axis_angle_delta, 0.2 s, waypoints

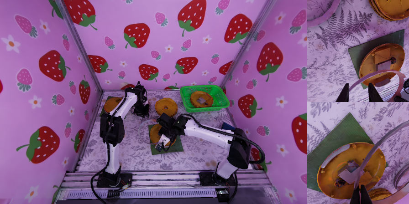R 218 10 121, 17 27 -95, 51 80 32, 3. L 368 125 137, -6 -32 -95, -14 -94 32, 28. Camera -118 77 874, 64 -1 -77, -1 -100 0

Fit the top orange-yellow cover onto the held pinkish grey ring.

right position: -1.6 -2.3 2.7; rotation: -0.37 -0.02 -0.93 2.5; gripper: 0.1
left position: 2.7 -1.7 -1.3; rotation: -0.01 -0.14 0.99 11.6; gripper: 2.8
